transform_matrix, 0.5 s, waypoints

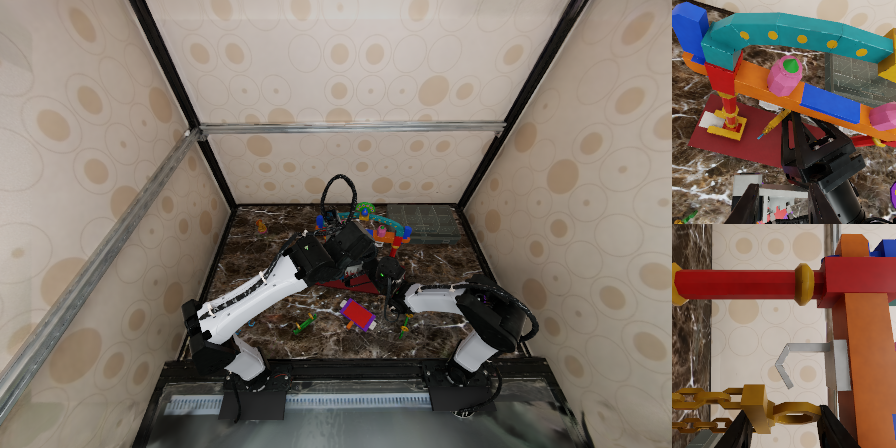R 357 -2 227, 89 46 1, 0 -1 100, 40. L 265 38 325, 70 -18 -69, 3 -96 29, 29. Camera -126 71 897, 65 -2 -76, -2 -100 0
right matrix: -0.459 -0.001 0.888 0.357 0.888 -0.009 0.459 -0.002 0.007 1.000 0.005 0.227; gripper: 0.040
left matrix: 0.713 0.032 0.700 0.265 0.224 -0.957 -0.185 0.038 0.664 0.289 -0.690 0.325; gripper: 0.029

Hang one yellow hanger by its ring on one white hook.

right matrix: -0.458 0.001 0.889 0.354 0.889 -0.009 0.458 0.007 0.009 1.000 0.003 0.225; gripper: 0.026
left matrix: 0.714 0.032 0.700 0.265 0.224 -0.957 -0.185 0.038 0.664 0.289 -0.690 0.325; gripper: 0.030
